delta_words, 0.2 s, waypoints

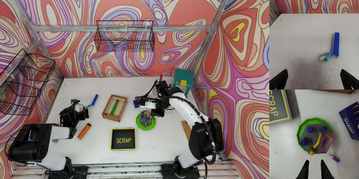R 114 731 418, -33 94 9, 19 -2 98, 23. L -375 805 490, -9 46 88, 100 4 8, 90. Camera 874, 0 77 64, 100 0 0

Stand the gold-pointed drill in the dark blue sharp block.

R left 2 down 1 near 7 tipnear 1 ccw 1 close 1 L right 0 open 1
